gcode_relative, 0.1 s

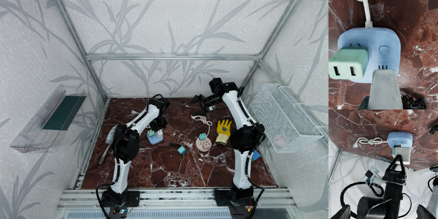R 424 -98 242, 0 77 -64, -96 -17 -21, 73. L 361 107 106, -1 0 -100, 46 -89 0, 30. Camera -80 77 864, 63 -1 -78, -1 -100 1

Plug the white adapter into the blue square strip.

T1 G91 G1 X0.0 Y0.0 Z0.0 A0.0 B0.0 C0.0 S73.8
T2 G91 G1 X-0.1 Y-0.3 Z-0.2 A0.0 B0.0 C0.0 S16.3
